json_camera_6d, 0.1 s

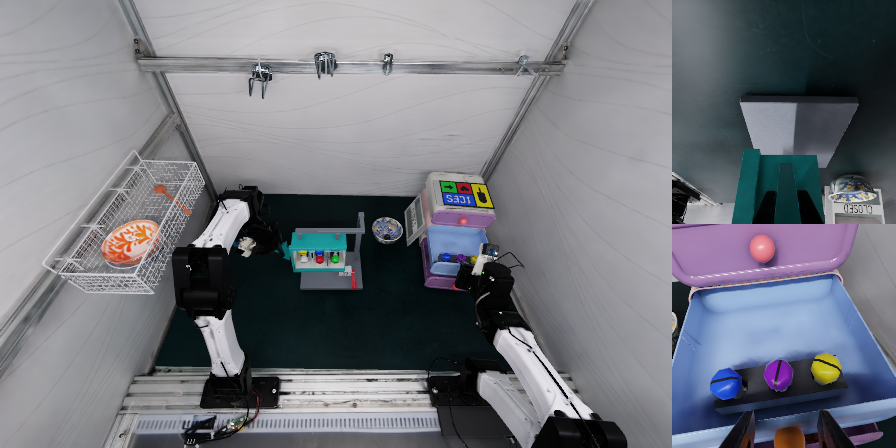R 404 127 818, 20 -39 90, 97 23 -12, 40. L -177 90 864, 41 59 69, -1 -76 65, 10. Camera 865, 1 -64 -76
{"right": {"position": [0.404, 0.127, 0.818], "rotation": [0.160, -0.892, -0.422, 0.966, 0.230, -0.120], "gripper": 0.040}, "left": {"position": [-0.177, 0.090, 0.864], "rotation": [-0.914, 0.274, 0.300, -0.012, -0.756, 0.655], "gripper": 0.010}}

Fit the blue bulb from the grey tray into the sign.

{"right": {"position": [0.399, 0.169, 0.823], "rotation": [0.163, -0.954, -0.250, 0.968, 0.204, -0.146], "gripper": 0.040}, "left": {"position": [-0.177, 0.090, 0.863], "rotation": [-0.914, 0.276, 0.298, -0.014, -0.754, 0.657], "gripper": 0.000}}
